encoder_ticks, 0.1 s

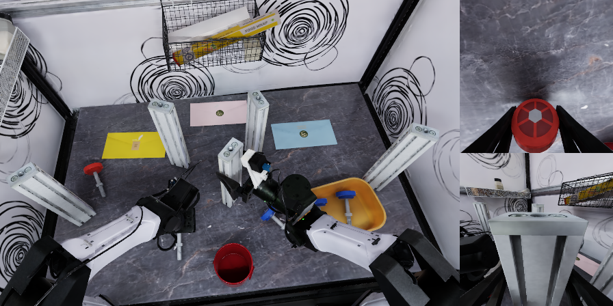R joints 37 94 39 56 -17 1, 344 10 236, 60 80 3, 80 -60 0, 75. L joints -34 92 48 -34 -8 -36, 259 163 30, 24 1 -97, 6 -100 1, 62. Camera 15 4 865, 50 1 -87, -1 -100 -1
2466,3112,2489,2687,1855,2057,75,1666,3098,2590,1659,1955,1643,62

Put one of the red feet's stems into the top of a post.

2464,3116,2488,2692,1855,2057,39,1667,3097,2587,1661,1956,1649,39
